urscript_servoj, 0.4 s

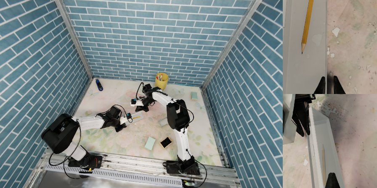R joints 27 128 103 -57 -42 -76, 352 7 81, -22 65 -73, 95 30 -3, 0. L joints -32 90 37 -9 16 25, 251 90 19, 23 -48 -85, -88 -47 2, 14. Camera -122 -42 861, 64 2 -77, 5 -100 2
servoj([0.4704, 2.2303, 1.7949, -0.9923, -0.7381, -1.3319]) # right
rq_move(255) # right
servoj([-0.5616, 1.5656, 0.6526, -0.1606, 0.2847, 0.4317]) # left
rq_move(217) # left

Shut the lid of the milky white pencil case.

servoj([0.4687, 2.2183, 1.7618, -0.9712, -0.7377, -1.3264]) # right
servoj([-0.5214, 1.3891, 0.6846, -0.3577, 0.3032, 0.4725]) # left
rq_move(218) # left
